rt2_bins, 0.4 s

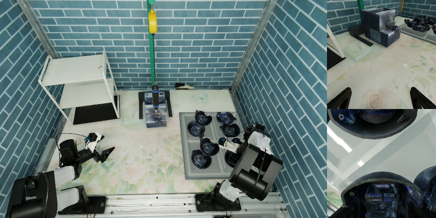R 188 -422 59, 5 7 -100, 79 -61 -1, 76. L 267 225 102, 67 -68 -29, -71 -70 1, 89. Camera -148 -47 896, 62 -2 -78, -2 -100 1

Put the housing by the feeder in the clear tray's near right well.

0 128 128 121 128 128 128 77 128 128 128 128 128 128 6
